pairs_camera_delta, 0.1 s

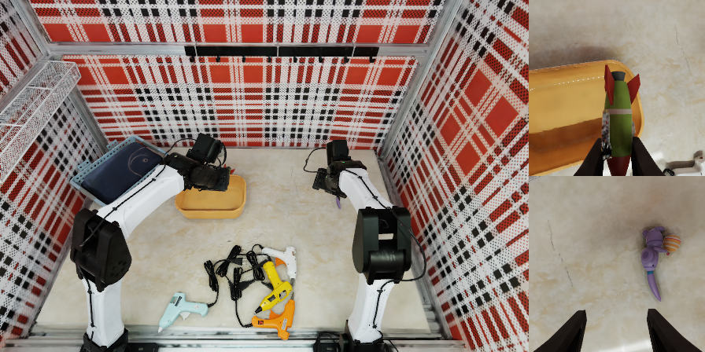R 218 36 993, 4 20 98, 95 31 -10, 56. L -134 20 925, 24 16 96, 97 5 -25, 22. Camera 894, 1 -64 -77

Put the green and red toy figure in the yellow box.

R: position x=+31 y=+4 z=+20 rotation rx=+0.8 ry=+7.8 rz=+1.9 grip=+1 | L: position x=-24 y=+21 z=+35 rotation rx=-4.7 ry=-5.1 rz=+6.7 grip=-22
